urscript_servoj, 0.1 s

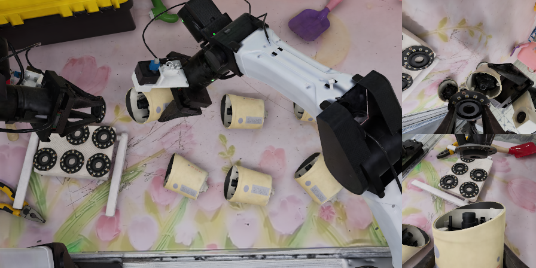R joints 40 136 113 -44 -48 -61, 321 143 99, -29 74 -61, 93 36 0, 62. L joints 12 84 60 -59 42 -39, 285 251 150, 22 -65 -72, 67 -44 60, 32. Camera -5 2 861, 33 8 -94, 3 -100 -7
servoj([0.6963, 2.3727, 1.9711, -0.7664, -0.8303, -1.0586]) # right
rq_move(86) # right
servoj([0.2049, 1.4678, 1.0412, -1.0243, 0.7417, -0.6730]) # left
rq_move(168) # left

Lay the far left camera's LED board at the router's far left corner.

servoj([0.6889, 2.3630, 1.9772, -0.8352, -0.6804, -1.0302]) # right
rq_move(198) # right
servoj([0.2378, 1.5038, 1.1102, -1.0928, 0.5045, -0.6185]) # left
rq_move(255) # left
